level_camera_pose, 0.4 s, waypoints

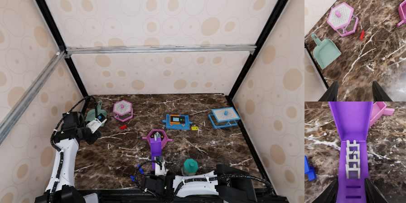R 26 861 279, -11 71 70, 99 3 12, 42. L -297 709 436, 22 77 60, 72 29 -63, 52. Camera 907, -1 74 67, 100 1 0
R506715320489571570599503512042 L426677359522577560572529437052

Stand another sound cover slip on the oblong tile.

R507714321492567574599501510042
